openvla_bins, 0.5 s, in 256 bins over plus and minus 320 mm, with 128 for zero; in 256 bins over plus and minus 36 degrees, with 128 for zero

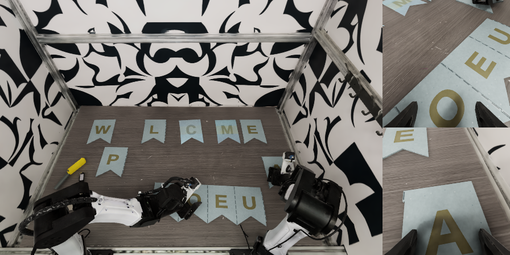R 395 194 965, 11 -22 97, 99 12 -8, 77. L 4 271 852, 62 0 79, 61 62 -49, 76. Camera 882, 1 -63 -78

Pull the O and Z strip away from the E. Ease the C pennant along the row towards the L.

130 111 119 145 134 121 210 128 128 128 129 127 129 208
